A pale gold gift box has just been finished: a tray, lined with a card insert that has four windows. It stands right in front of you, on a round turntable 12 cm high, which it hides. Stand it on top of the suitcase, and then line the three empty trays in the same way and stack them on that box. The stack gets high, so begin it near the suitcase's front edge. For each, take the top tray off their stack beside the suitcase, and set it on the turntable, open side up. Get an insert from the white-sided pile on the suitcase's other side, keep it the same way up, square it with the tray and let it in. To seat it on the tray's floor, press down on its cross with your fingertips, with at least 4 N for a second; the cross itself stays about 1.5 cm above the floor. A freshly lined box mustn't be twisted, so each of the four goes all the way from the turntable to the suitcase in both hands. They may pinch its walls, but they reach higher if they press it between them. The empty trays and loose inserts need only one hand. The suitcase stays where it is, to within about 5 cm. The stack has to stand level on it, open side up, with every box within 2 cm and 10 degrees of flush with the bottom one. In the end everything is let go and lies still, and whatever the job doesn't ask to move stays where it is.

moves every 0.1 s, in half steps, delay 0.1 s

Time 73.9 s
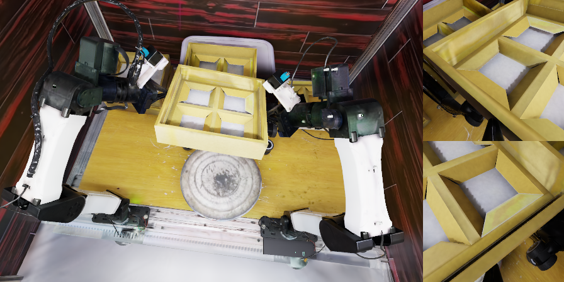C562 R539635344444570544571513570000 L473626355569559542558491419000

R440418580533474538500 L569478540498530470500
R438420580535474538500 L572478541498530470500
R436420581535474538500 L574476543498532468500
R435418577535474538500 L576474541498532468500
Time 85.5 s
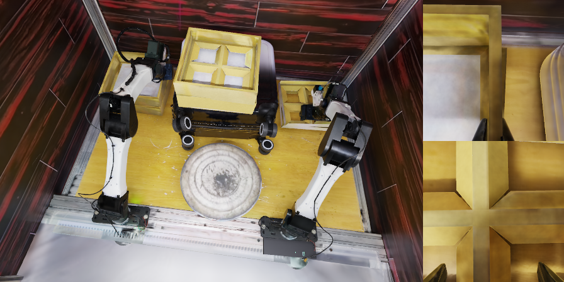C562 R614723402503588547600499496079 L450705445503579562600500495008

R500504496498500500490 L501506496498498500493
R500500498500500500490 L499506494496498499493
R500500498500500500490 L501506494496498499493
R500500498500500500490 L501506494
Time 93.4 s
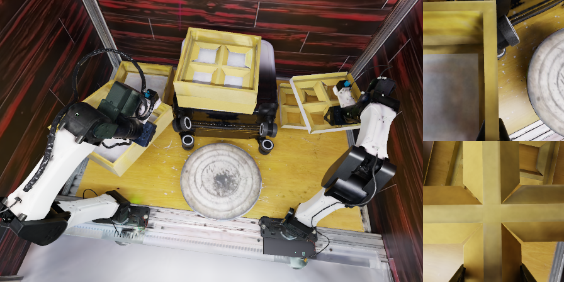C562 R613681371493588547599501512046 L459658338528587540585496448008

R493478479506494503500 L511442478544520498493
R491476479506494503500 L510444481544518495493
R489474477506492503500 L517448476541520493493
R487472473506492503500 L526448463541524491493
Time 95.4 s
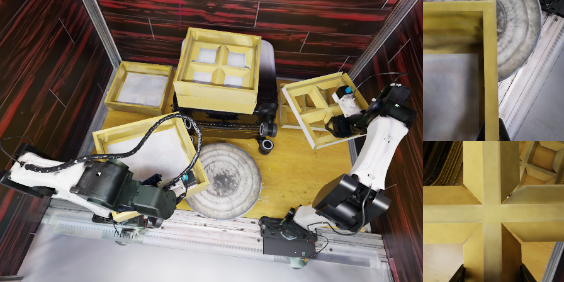C562 R603668354487587547596500527046 L479664291543587524538507408008

R470490471504490503500 L618484473513546462493
R470490471504490503500 L620488477509548459493
R470492471502490504500 L621488481507548457493
R475496481502492504500 L605470489509540457493
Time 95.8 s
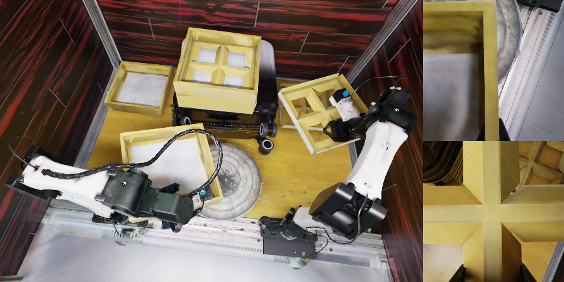C562 R600665349486587547595498531046 L488674286543589514523504403008

R473496481502492504500 L608470492508540455493
R471498479502490504500 L611476498508542453493
R469498476502490504500 L616492506506542455493
R473498481504490503500 L603478505510538454493
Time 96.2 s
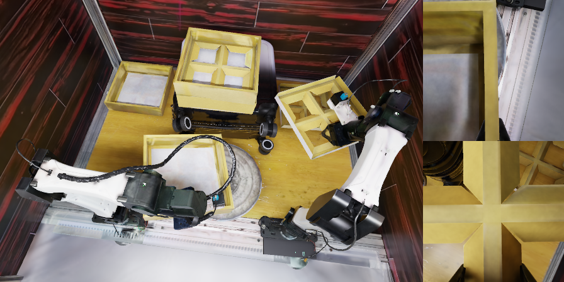C562 R597664345486587546594498533046 L496682284544590503511498401008

R472498483504490503500 L601470505512538450493
R472500485504490503500 L595470500508538451493
R472502485502490504500 L589478501507536457493
R472500487502490504500 L579482500505532461493
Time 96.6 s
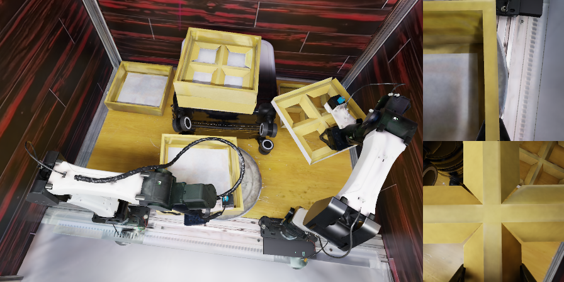C562 R594664342485587546593497536046 L504687286551586500502499400008

R479502493502492504500 L560476498506526467493
R481502494502494504500 L544480498506522471493
R483504496503494506500 L534486502507516475493
R484504498502494504500 L529492506507514477493
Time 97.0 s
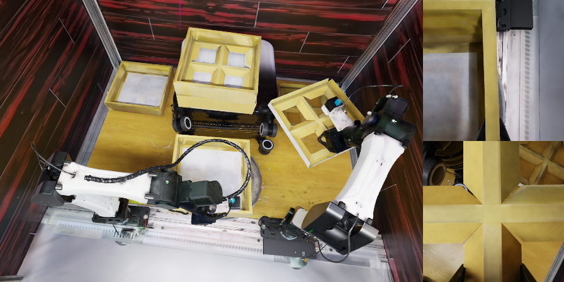C562 R592663341484588546592497538046 L509688285556583495494498400008

R486504498502494504500 L527494507507512479493
R486504498504494503500 L525496505506512481493
R488504500504496503500 L521492503506512483493
R490502501505496505500 L518496502506512485493
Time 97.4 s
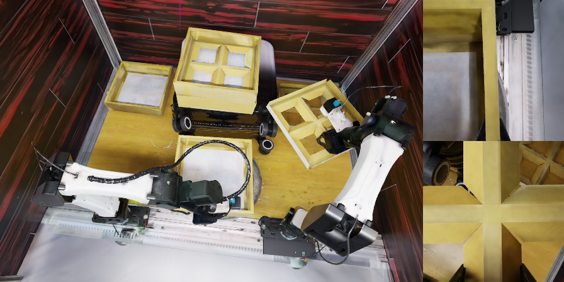C562 R592663340484588546592496539046 L510690286558582495494499400008

R490502503505496505500 L516498502506510485493
R491502505503496506500 L516496502506510485493
R493502505503498506500 L516496502506510485493
R495502505 L516496502506510487493
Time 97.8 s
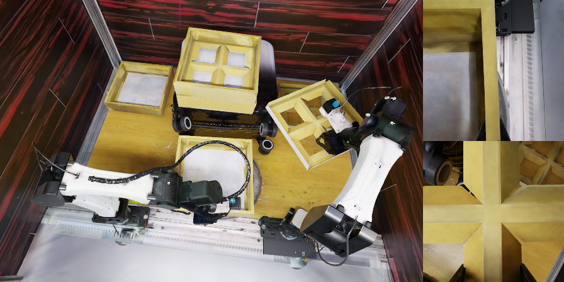C562 R591663340483587546592497540046 L510690286558581495494499400008

R497502504 L516496502506510487493
L516496502506510487493
L516496502506510487493
L516496502506510487493
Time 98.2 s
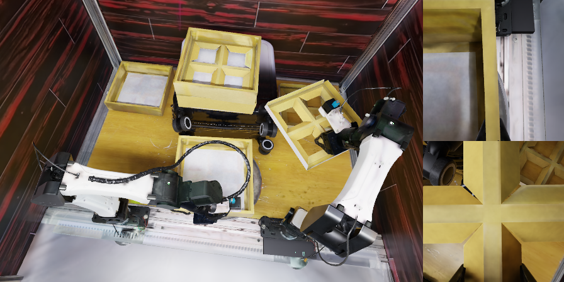C562 R590663340481587546591498541046 L510690286558581495494498400008

L514496502506510487493
L514496502506510487493
L516496502506510487493
L516496502506510487493
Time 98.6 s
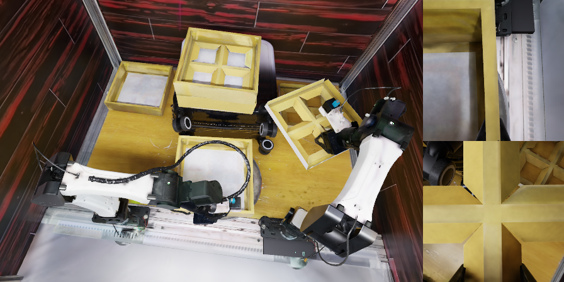C562 R590663340481586547591498541046 L510690286558581495494498400008

L514496502506510487525
L516496502506510487525
L517492504508510485519
L526472511513508478500
L526472515516508480500
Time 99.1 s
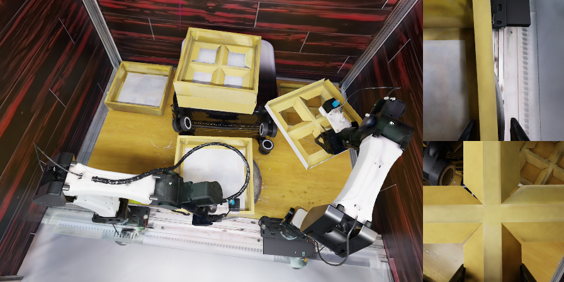C562 R590663340481586547591498541046 L509693285556582491493494400032

L522476513514506482500
R486500488500496498500 L520460512514506482500
R475500475500492496500 L520444512514506484500
R454500455501484494500 L512424519512504484500
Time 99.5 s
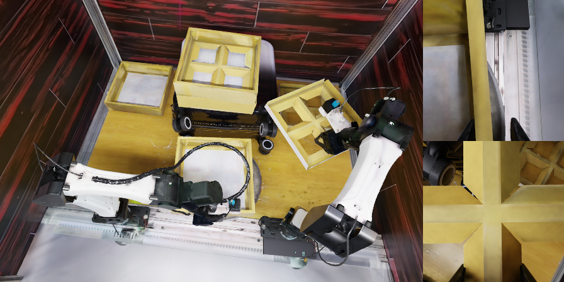C562 R589664340481586546591498541046 L509693285556582491491495401032

R440498441501478492500 L507402525512502482500
R433500436499476492500 L510384529511500476500
R433506434497474492500 L495386539511498474500
R435512432495474491500 L480396547511496472500
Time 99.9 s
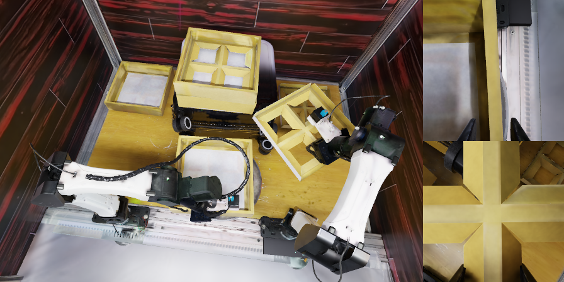C562 R579663331478585547585493552046 L507686288555583493493496400032

R435516430495474491500 L469406554509494475500
R455512445495482491500 L481420541509498477500
R459514449495482491500 L473434544509498479468
R460518451493480491500 L466444549509498479468
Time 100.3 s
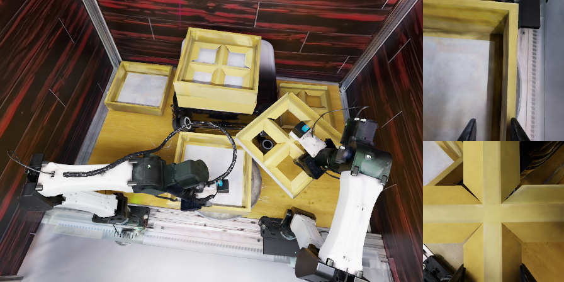C562 R569663323475586545576488564046 L500680295557582496499496400012

R450522442493476493500 L455444562509494477488
R468518456493486493500 L467450544511498476500
R473516465493488493500 L469454540511500478500
R472514473495486493500 L463460543514500480500
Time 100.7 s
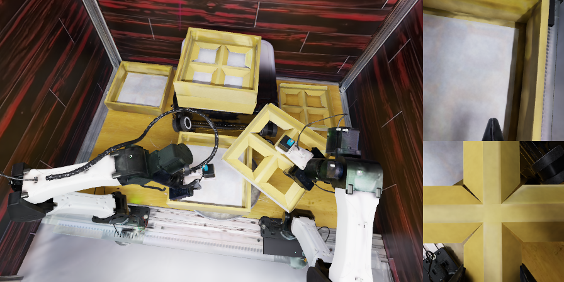C562 R560665315470586541565487575046 L491678303559581500507495400000

R465520474493480493500 L452462554514496480500
R478514483495488493500 L467458542516500480500
R475512497499490492500 L467462538516500480500
R469510510501488492500 L461466541516500480500
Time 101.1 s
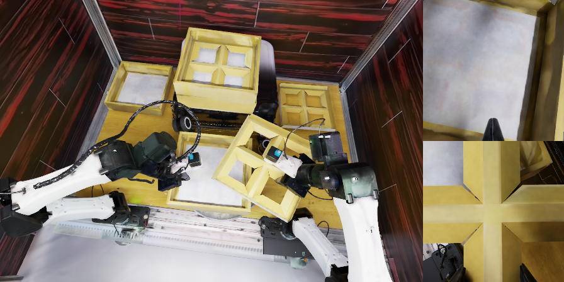C562 R554668311466588532552489585046 L483677310560580504514494401000

R455514514499480492500 L448472553518494480500
R470510518499490494500 L467466538520500481500
R459512527501490494500 L468470532520504481500
R445512531503484492500 L464476537520502483500
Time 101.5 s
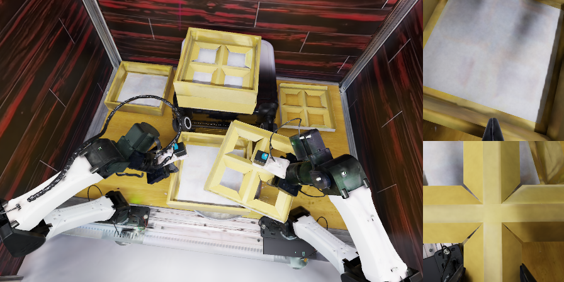C562 R547670311465590525540490591046 L474678317562578509523493403000

R432514533503478492500 L453482546520496483500
R432514539505482491500 L468478534524502483500
R440508540509486495500 L487474522524510485500
R448500537510490497500 L498472514525512487500
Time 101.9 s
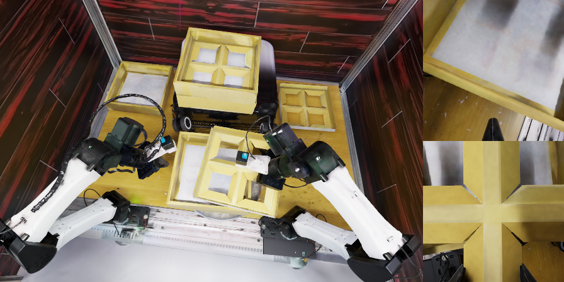C562 R535675314467593515524493597046 L465681323562577515532492406000

R458492532512492499500 L502468514525512489500
R463490529510494499500 L500470516525508489500
R471488526510496501500 L502470516523508489500
R477488523510496501500 L506468515523508491500
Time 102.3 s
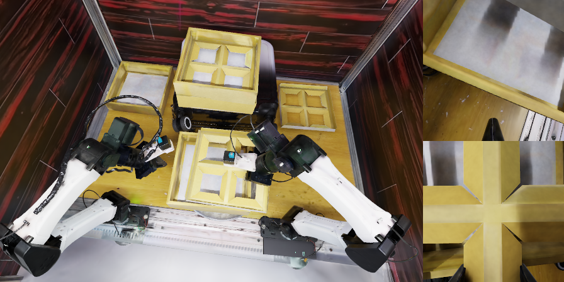C562 R529676317467593514518492598046 L464681323563576514531492405000

R478488521510496501500 L508468513523508491500
R478488519510496499500 L510466513525508491500
R478490519510496499500 L510466513525508491500
R478490519510496499500 L510468515523508491500
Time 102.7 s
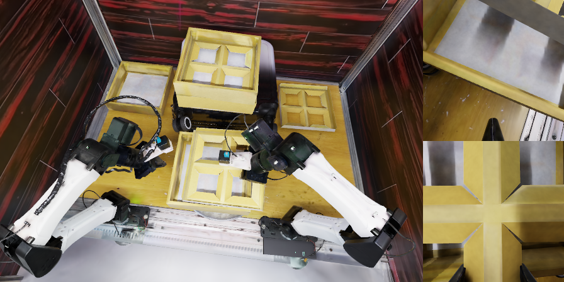C562 R526677317467593513515491598046 L464681323564576515531493405000

R482490518508496499500 L510470515521508491500
R488488518508498501500 L510474515517506492500
R492486515508500501500 L508478513513502494500
R496486513508500501500 L505484511508500497500
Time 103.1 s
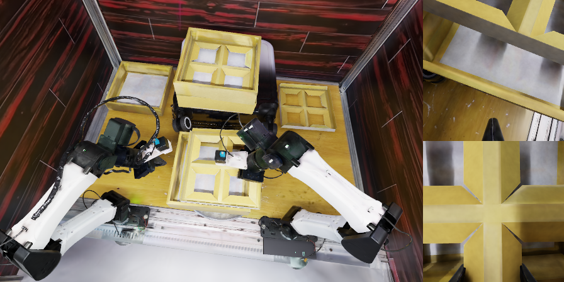C562 R525677318467594513514491599046 L464679323567572518527499404000

R496486513508500501500 L501488508
R496486513508500501500 L500492504
R495488511508500501500
R497494506
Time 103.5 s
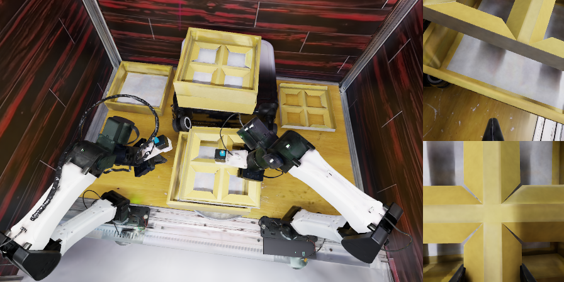C562 R524676319467593516514489598046 L465677324568571520527502404000

R500498504
hold
hold
hold
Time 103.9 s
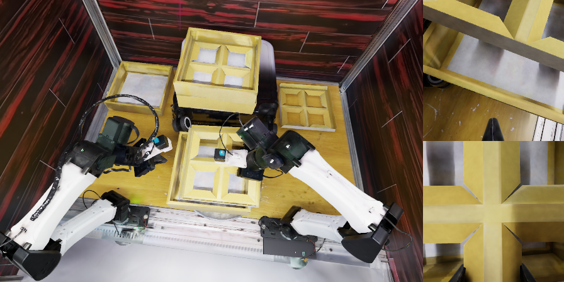C562 R524675320467593517514487598046 L465677324568571520527502404000

R496502502
R493504505
R485512510498498502500
R482518514498496502500
R483528512
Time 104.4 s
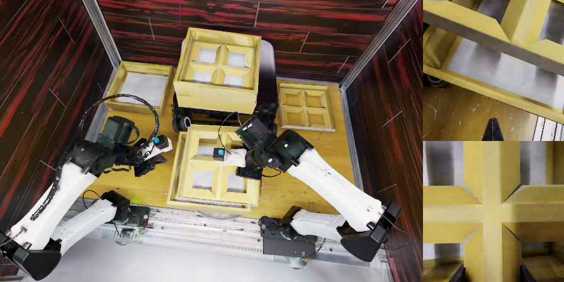C562 R522676321467593517513487598046 L465677325568571520527502404000

R487538506
R490546497
R491548493
R485534490
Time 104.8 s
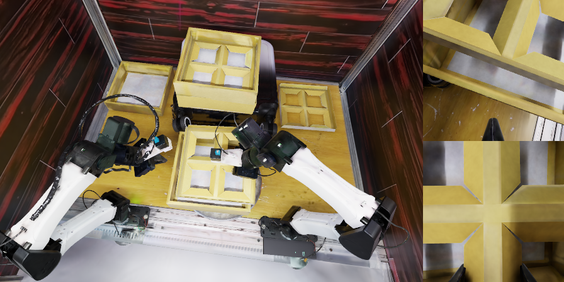C562 R521681323467593517512486598046 L465677325568571520527501404000

R478524485
R473518481
R476522483
R482532486494506499500
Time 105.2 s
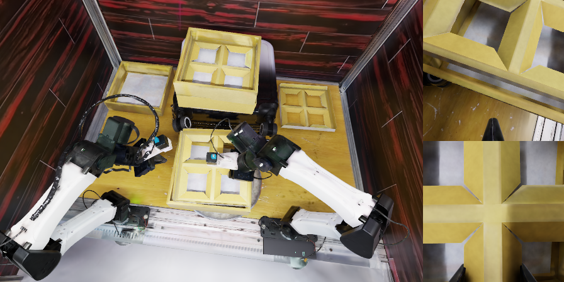C562 R517682321464592517509485598046 L465677325567571520527501404000

R489540489494506497500
R497548490492506499500
R501552494492506503500
R501548494487504510500
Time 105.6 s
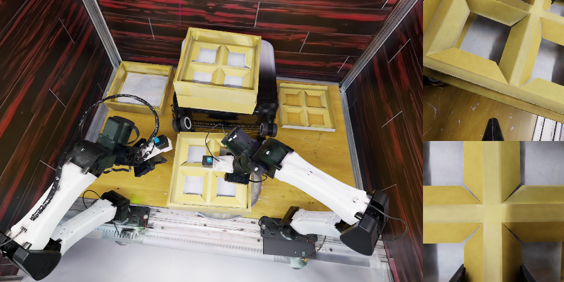C562 R515688320465592516510487599046 L465677324567571520527501404000

R499540494482502518500
R497528494481502523500
R497522494485500522500
R495518493486498520500
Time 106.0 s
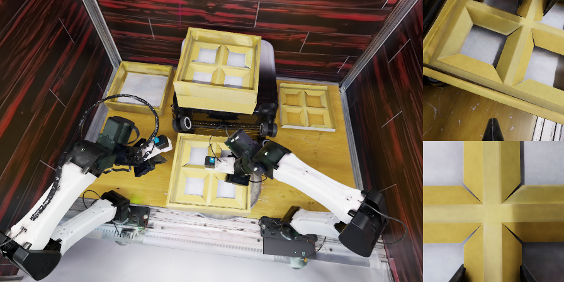C562 R516694320460591511513494599046 L465677324567571520527501404000

R495512491490496515500
R497512492491496511500
R499516492493496509500
R503520494493498505500
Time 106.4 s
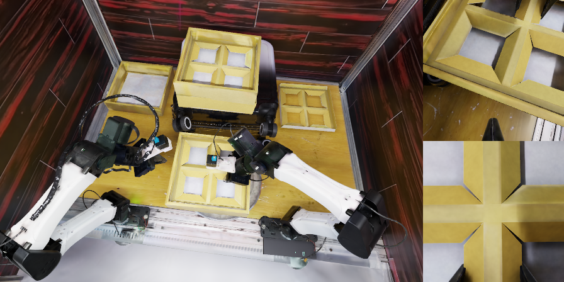C562 R515695321455589508513497599046 L465677324567571520527501404000

R505518491492498503500
R503512492494500503500
R503512490492500503500
R505512489492500503500
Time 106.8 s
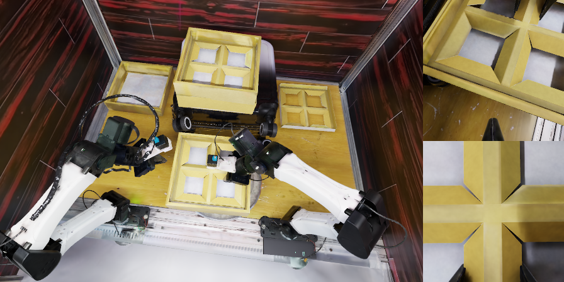C562 R515695321454589508512497599046 L465677324567571520527501404000

R505512489492500503500
R505510491
R501504494
hold
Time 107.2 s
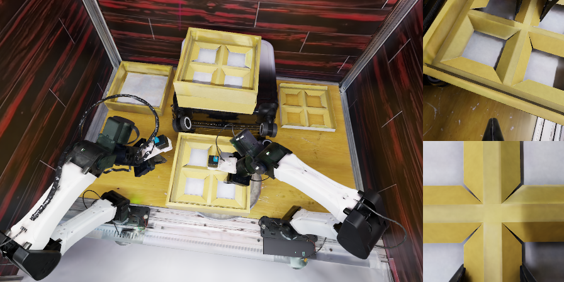C562 R515697320453588506512500599046 L465677324567571520527501404000

hold
hold
hold
R502500498500500498514
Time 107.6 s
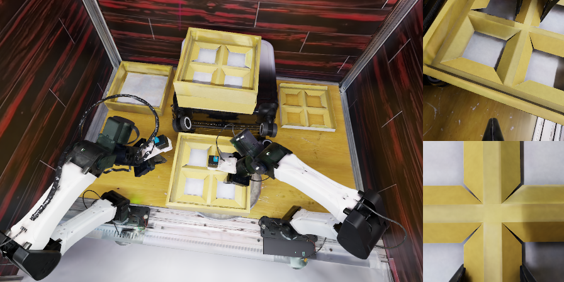C562 R515697320453588505512501599046 L465677324567571520527501404000

R502500500500500498511
R502500500500500498507
hold
hold
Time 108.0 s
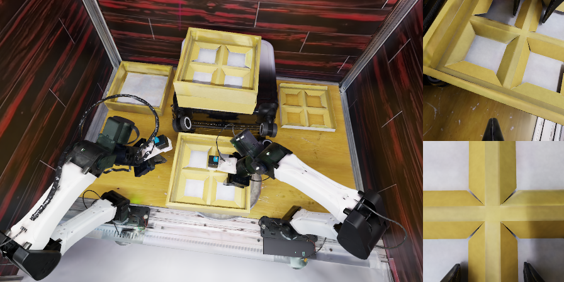C562 R515697320453588505512501599057 L465677324567571520527501404000

hold
R498486500
R494470501
R482456502502500500460
R469450508502502500460
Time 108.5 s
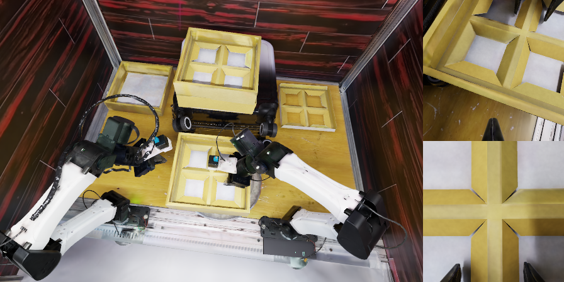C562 R515694320453588505512501599038 L465677324567571520527501404000

R459468507502502498463
R455488508500504496483
R455500510500506496500
R451500512500506498500
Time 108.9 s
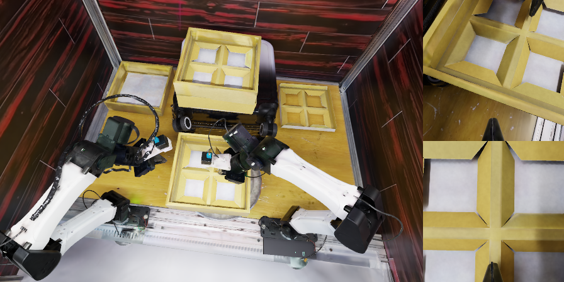C562 R509690319454589503510501599000 L465677324567571520527501404000

R456502516502506502500
R460508517504506503500
R474518515504506503500
R482528514504506501500
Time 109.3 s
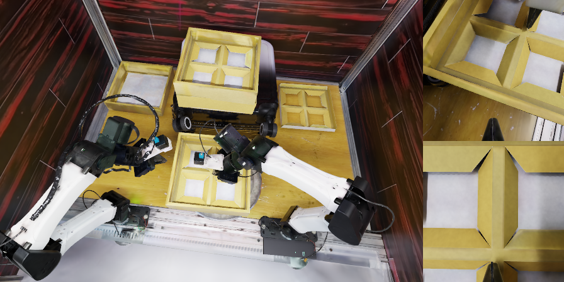C562 R504692320454589503510502599000 L465677324567571520527501404000

R497536506501506494500
R506540501499506490500
R512540499496506486500
R516546496496506484500
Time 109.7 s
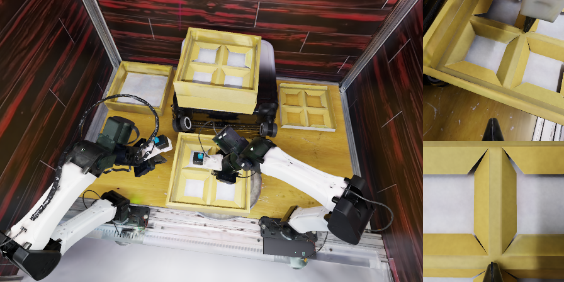C562 R504693320454589504511502599000 L465677324567571520527501404000

R518548496494506483500
R519552494494506481500
R523556491491506479500
R527560489489506477500
R532564486489506473500
R532564486489506473500
R531562488489506475500
R531562488489506475500
R531562488489506475500
R531562488489506475500
R531562488489506475500
R531562488489506475500
R531562488489506475500
R531562488489506475500
R531562488489506475500
R531562488489506475500
R531562488489506475507
R531562488489506475500
R531562488489506475500
R531562488489506475500
R531562488489506475500
R531562488489506475500
R531562488489506475500
R531562488489506475500
R531562488489506475500
R531562488489506475500
R531562488489506475500
R531562488489506475500
R521552491492504481500
R514540496494504485500
R514510500499506494500
R513480504504508503500
R536462499505512507500
R554446497507516511500
R564440498506520513500
